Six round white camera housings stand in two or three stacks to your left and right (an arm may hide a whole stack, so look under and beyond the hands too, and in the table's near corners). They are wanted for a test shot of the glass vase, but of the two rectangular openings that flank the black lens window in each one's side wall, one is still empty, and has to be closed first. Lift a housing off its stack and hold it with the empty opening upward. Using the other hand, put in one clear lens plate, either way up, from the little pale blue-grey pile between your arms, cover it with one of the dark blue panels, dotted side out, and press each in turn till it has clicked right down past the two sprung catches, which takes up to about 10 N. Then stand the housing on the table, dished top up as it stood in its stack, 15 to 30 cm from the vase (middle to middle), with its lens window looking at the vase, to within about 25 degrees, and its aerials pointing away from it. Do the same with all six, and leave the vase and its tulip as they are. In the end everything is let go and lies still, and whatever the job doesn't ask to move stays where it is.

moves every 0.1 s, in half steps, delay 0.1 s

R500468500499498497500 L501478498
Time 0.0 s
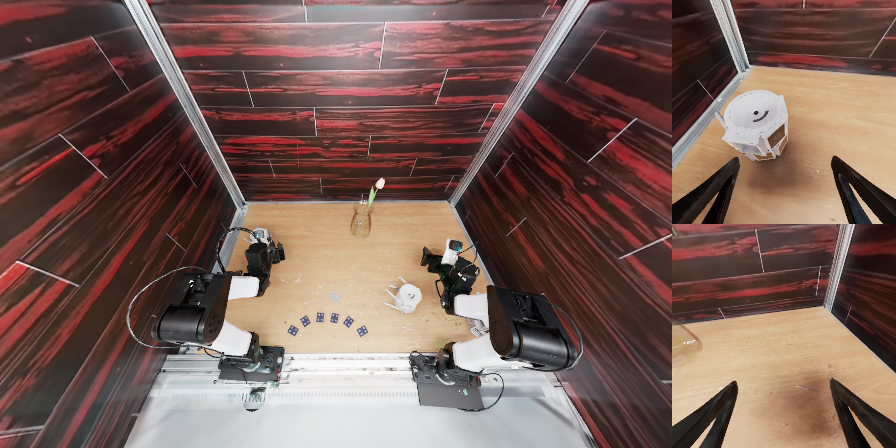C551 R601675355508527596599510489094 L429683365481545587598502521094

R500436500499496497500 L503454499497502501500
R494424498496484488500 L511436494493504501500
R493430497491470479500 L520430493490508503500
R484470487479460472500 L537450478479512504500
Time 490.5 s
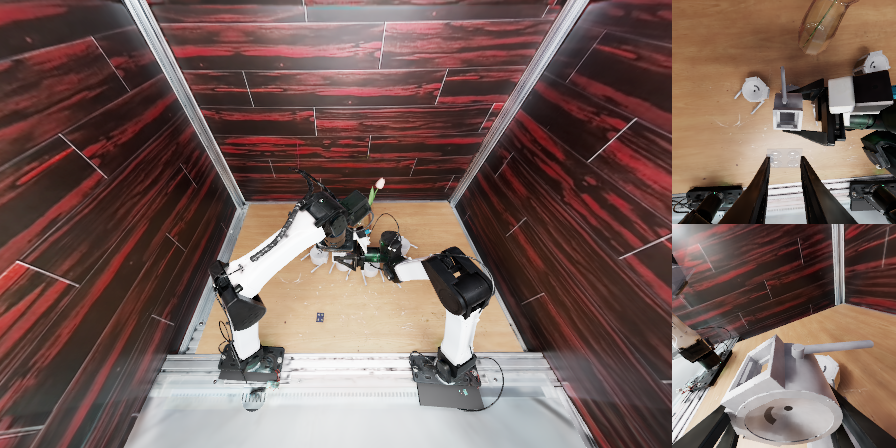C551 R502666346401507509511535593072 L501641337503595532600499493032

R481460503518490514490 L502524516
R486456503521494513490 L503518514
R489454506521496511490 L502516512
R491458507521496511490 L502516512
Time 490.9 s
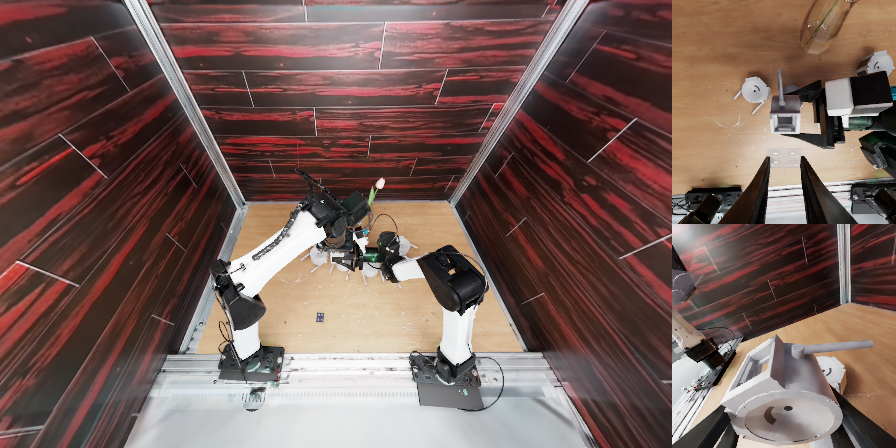C551 R501666345400506507508535593072 L501642337503595532600499494032

R491460507520496510490 L501516509
R491460507521496511490 L501516509
R491464505519498508490 L500514506
R495476502513498505490 L500508504
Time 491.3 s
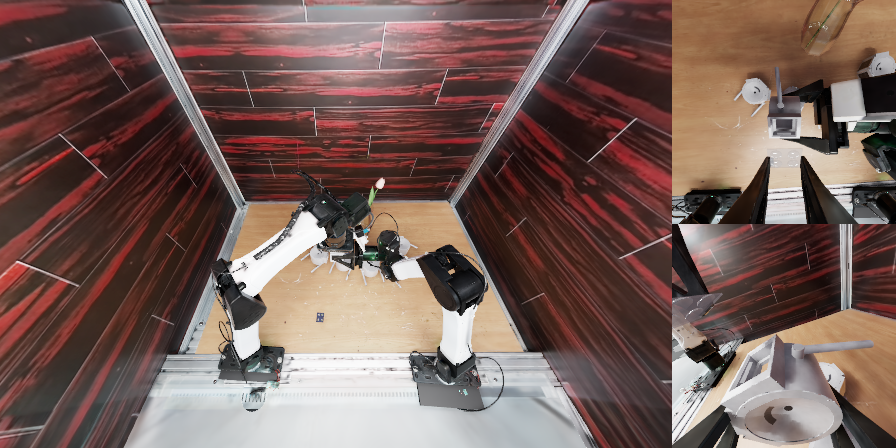C551 R500663346400502506506530595072 L501644338502595532600500494032

R497488501507498503490
R499492502
R501496503
hold
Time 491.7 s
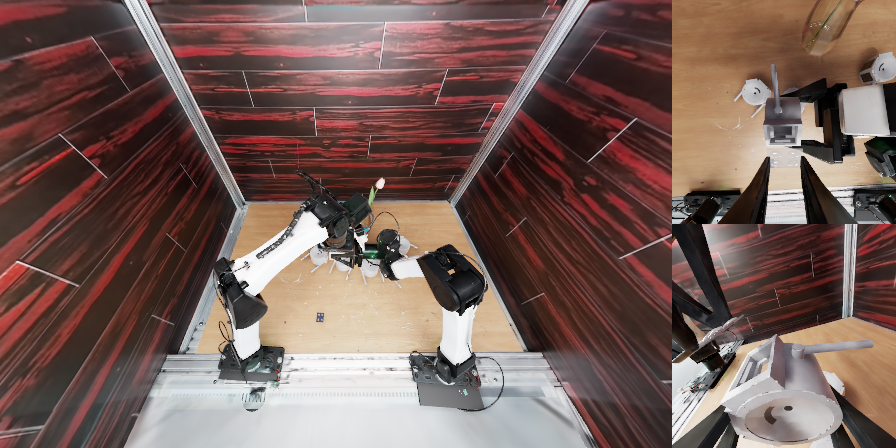C551 R499661346400500504504527596072 L501644339502595533600500494032

R501504503
R501504503
R501504503
R501504503
R501504503
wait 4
L498508504503500499490
L498516510
L499518513505498498490
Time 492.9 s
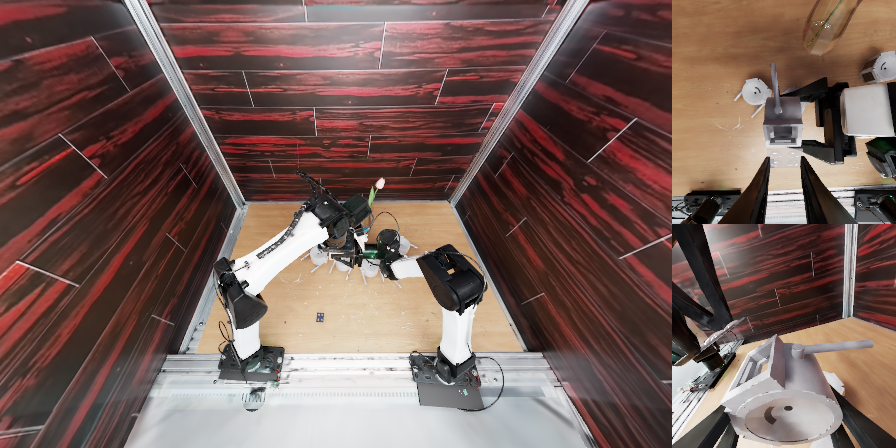C551 R499661346400501504504527596072 L501647339500595531600502495032

L501500513509498495490
L503494514509500493490
L501492513509500493490
L498492514509500493490
